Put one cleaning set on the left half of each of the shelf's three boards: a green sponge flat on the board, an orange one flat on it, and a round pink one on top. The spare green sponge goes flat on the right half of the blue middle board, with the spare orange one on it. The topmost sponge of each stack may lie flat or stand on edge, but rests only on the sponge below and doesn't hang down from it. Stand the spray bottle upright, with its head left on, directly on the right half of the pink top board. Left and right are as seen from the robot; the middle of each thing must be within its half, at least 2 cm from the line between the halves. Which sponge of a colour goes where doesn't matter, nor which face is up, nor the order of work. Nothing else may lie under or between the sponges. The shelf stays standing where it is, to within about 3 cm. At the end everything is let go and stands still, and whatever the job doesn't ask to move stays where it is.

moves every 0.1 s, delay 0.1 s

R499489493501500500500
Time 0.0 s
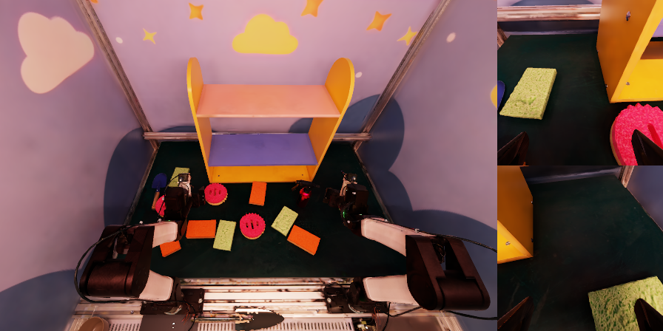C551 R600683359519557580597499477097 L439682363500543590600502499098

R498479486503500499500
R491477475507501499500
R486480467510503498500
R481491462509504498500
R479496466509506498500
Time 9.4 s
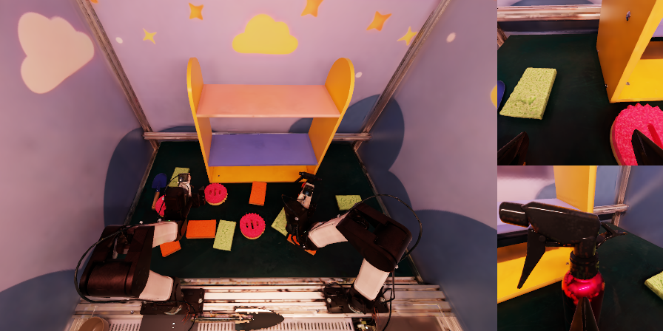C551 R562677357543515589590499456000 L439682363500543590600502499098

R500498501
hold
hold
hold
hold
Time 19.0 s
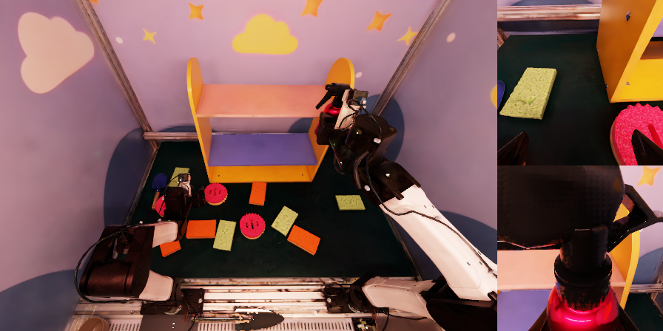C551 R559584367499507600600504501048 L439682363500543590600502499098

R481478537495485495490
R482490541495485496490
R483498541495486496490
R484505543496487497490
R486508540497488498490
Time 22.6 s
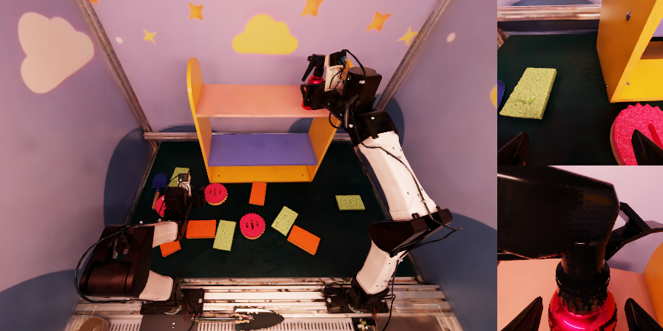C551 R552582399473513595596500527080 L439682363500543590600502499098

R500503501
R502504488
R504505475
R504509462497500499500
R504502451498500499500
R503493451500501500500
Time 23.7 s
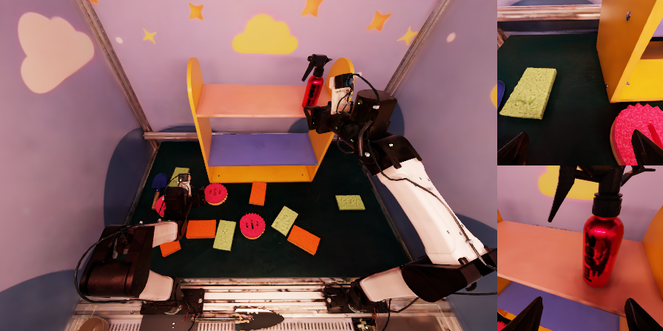C551 R552588376471521593596499530080 L439682363500543590600502499098

R499529467491502498500
R498537460488501498500
R500529467490502498500
R502528468490501498500
R502533467489500497500
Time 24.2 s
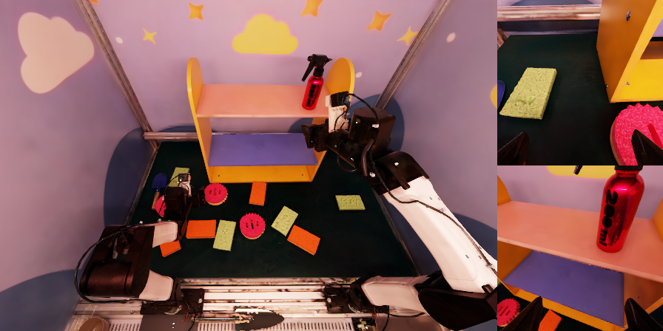C551 R550595365470528591595499531080 L439682363500543590600502499098

R502543462486499496500
R502536469488500497500
R503537470487499496513
R504541469486497495513
R504549464484495494507
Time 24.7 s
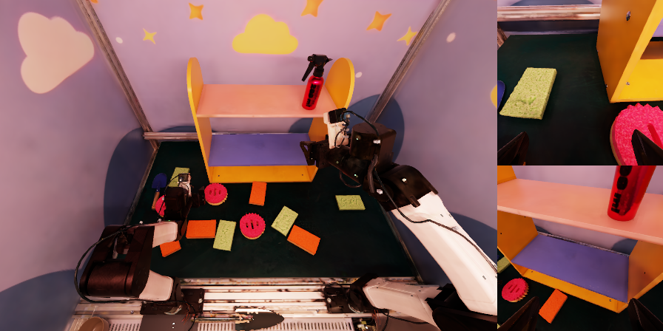C551 R550604354469538587594499534089 L439682363500543590600502499098

R503541470486496495500
R502540469485494495500
R501543469484492494500
R502550466483491492500
R503554464482489491500
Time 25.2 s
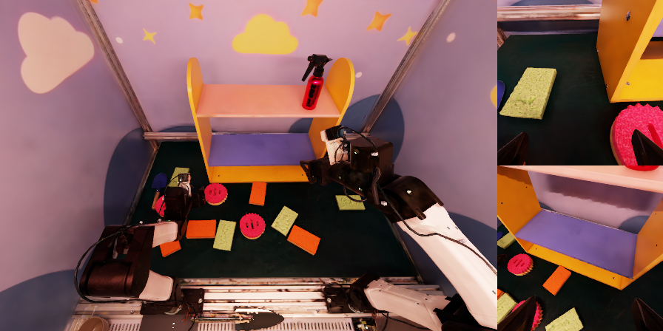C551 R551615345466551579592500540092 L439682363500543590600502499098

R505555464481488490500
R504550467482488491500
R506552467482488490500
R508553467482487489500
R508549468483488490500
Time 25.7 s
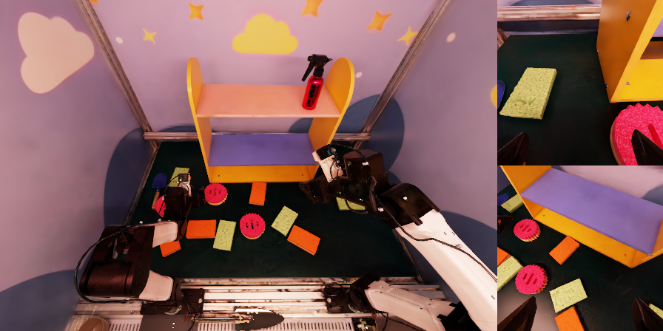C551 R551630336462566564586499552092 L439682363500543590600502499098

R508550468483488489500
R508551467483487488500
R508548468484488489500
R510550468483488488500
R511552467483487487500
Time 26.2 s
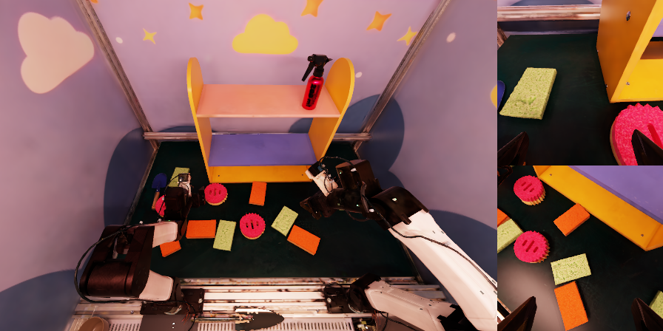C551 R553643329463579549578498563092 L439682363500543590600502499098

R510550469484489488500
R510553469483488487500
R511554469482488486500
R510550470483488487500
R511552468483488486500
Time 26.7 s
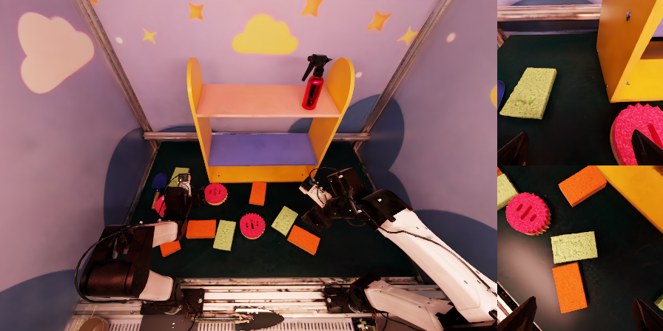C551 R555658323468588534569497573092 L439682363500543590600502499098

R511552467484488485500
R511551467484488485500
R510547471486490486500
R510541476489492488500
R510535480492494490500
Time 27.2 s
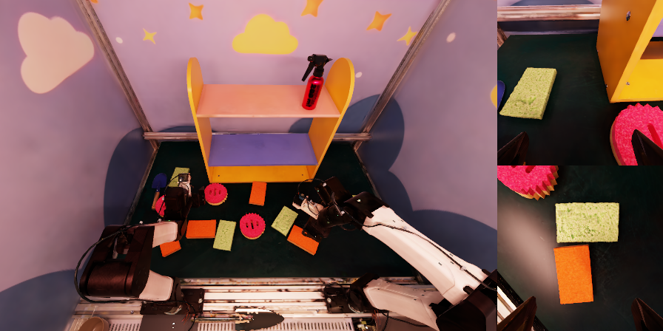C551 R557672318476595519559499581092 L439682363500543590600502499098

R510531481493495491500
R510527482493496492500
R509524482492496492500
R510523481492497493500
R510523480492497493500
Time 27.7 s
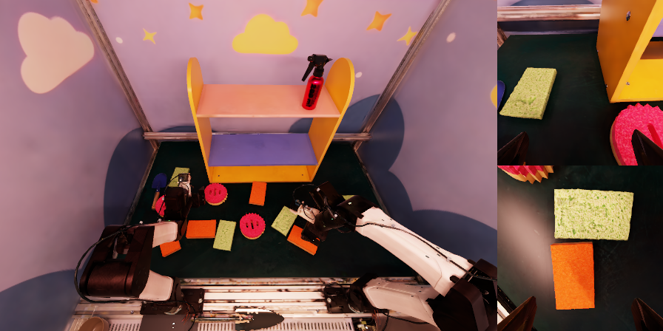C551 R557679317480597516555497584092 L439682363500543590600502499098

R511523479492497492500
R510523479492497492500
R510520480492498493500
R511517480492498493500
R511515480492498494500
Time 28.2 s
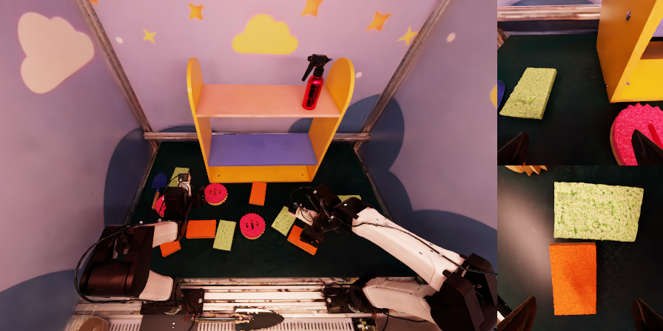C551 R557682317481597515553497585092 L439682363500543590600502499098

R511514480492499494500
R511514480492499494500
R512514479492499494500
R511512481493499494500
R508508486494499495500
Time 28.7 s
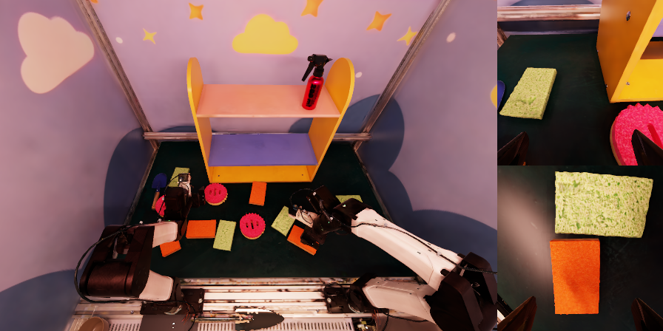C551 R558684314483598512553498585092 L439682363500543590600502499098

R505503492497499497500
R502501496
hold
hold
hold
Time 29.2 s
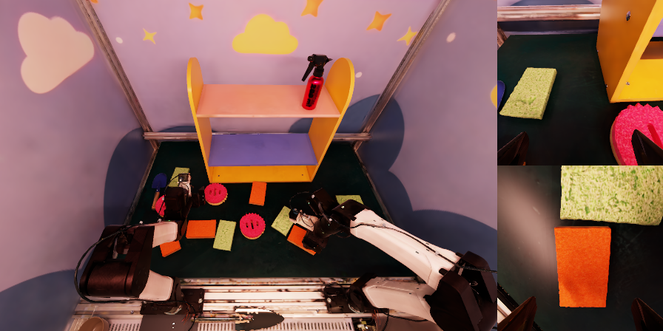C551 R559686311486599508552500586092 L439682363500543590600502499098

hold
R498511502
R497520503
R495525504
R493522507
R492516510503500502500
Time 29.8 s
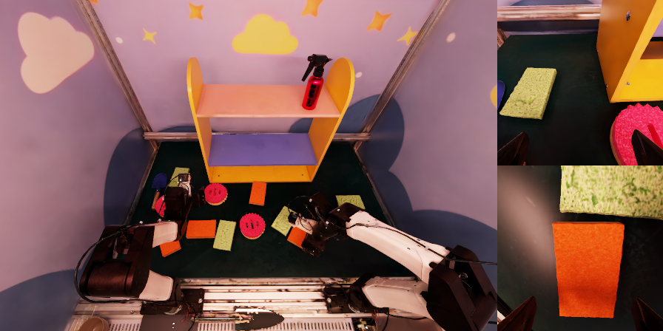C551 R560692310488599506551501586092 L439682363500543590600502499098

R492512511503500503500
R494510510503501503500
R495508508503501502500
R495508507502501502500
R495508507
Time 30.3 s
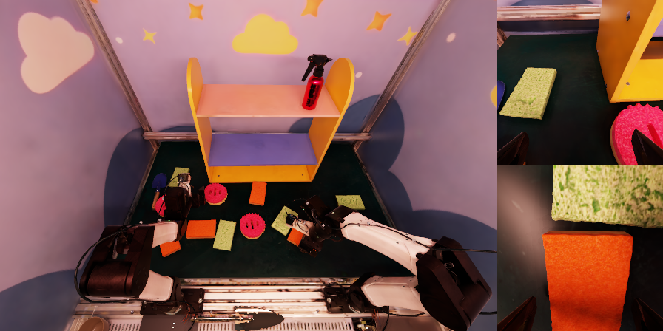C551 R559697311487599507551501586092 L439682363500543590600502499098

R495509506
R496507505
R496504505
R496501504
R496501504
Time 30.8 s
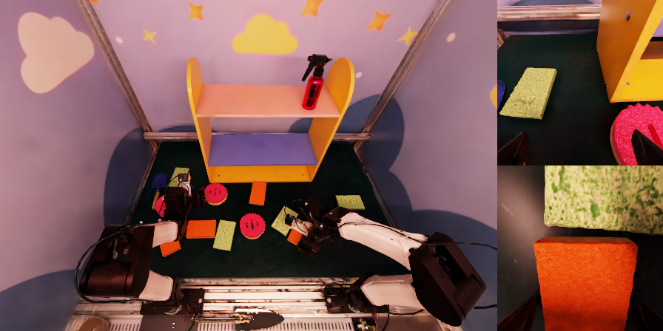C551 R558699312487599507551500586092 L439682363500543590600502499098

R497501503
R498501503
R498501502
hold
hold
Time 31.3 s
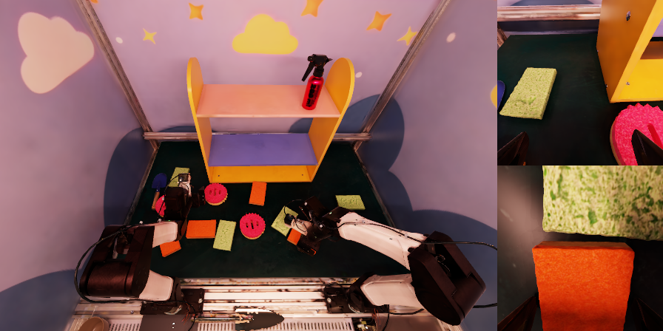C551 R558700313486599508551500586092 L439682363500543590600502499098

hold
hold
hold
R500500499500500500460
R500500499500500500460
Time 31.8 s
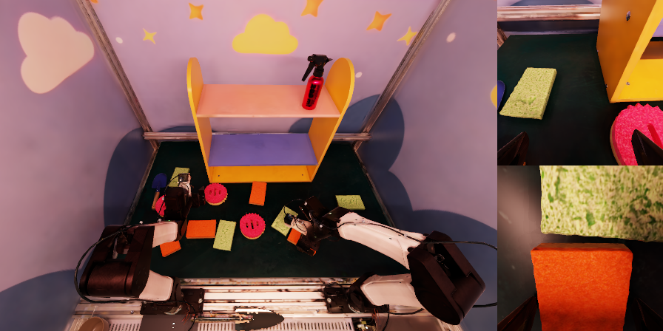C551 R557700313486599509551500586083 L439682363500543590600502499098

R500499500500500500460
R499499500500499500460
R499499500500499500460
R500499500500499500460
R500499500500500500460
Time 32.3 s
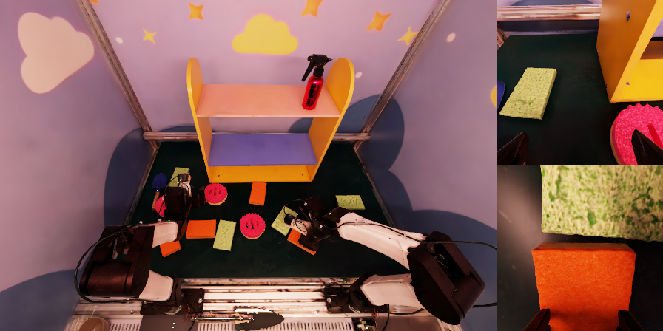C551 R557700313486599508551500586055 L439682363500543590600502499098

R501491501
R502483501
R508473504500498500490
R514465508501497501490
R512471508502497502490
R508482503501497501490
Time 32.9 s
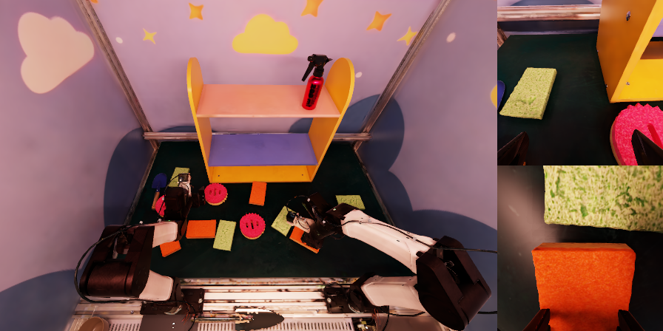C551 R560694314487599508551500586055 L439682363500543590600502499098

R502491499499496501490
R500493500
R499493503
R499493504
R499494505
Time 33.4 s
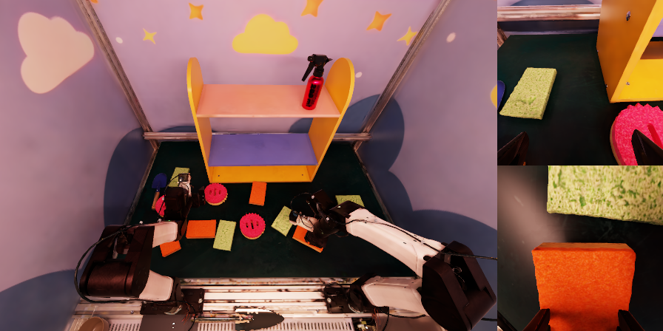C551 R561692313487599506548501587055 L439682363500543590600502499098

R499496503
R499497502
hold
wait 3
R512494507501498500490
R525489514501495499490
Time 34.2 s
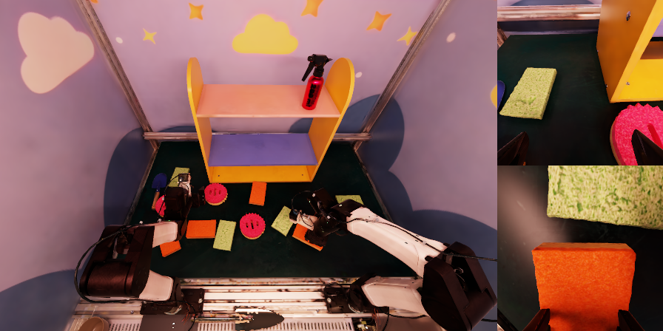C551 R561691314485599507548501588055 L439682363500543590600502499098

R526489515501494499490
R527491515500490499490
R528496514498487499490
R532498516497487499490
R533501517497485499490
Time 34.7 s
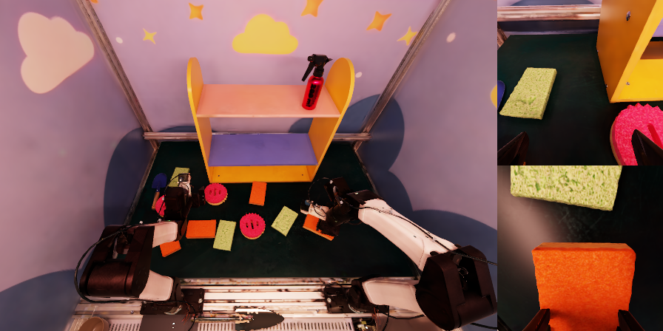C551 R573685323485598510545498589055 L439682363500543590600502499098

R532502517497484499490
R533502517497484499490
R533502518497484500490
R533502518497484500490
R532503518496484500490
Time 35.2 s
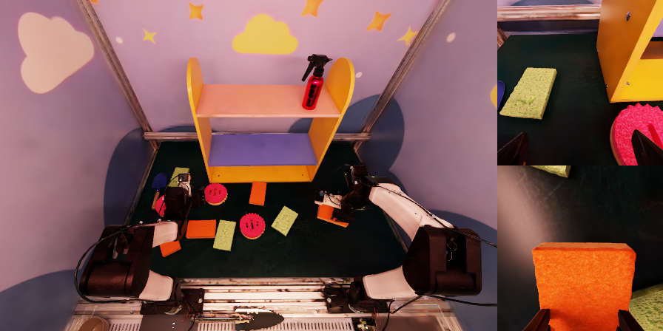C551 R589683334485598509533497594055 L439682363500543590600502499098

R531504517496484500490
R531505516496484500490
R532506515495484501490
R532508515495485501490
R531510515494485501490
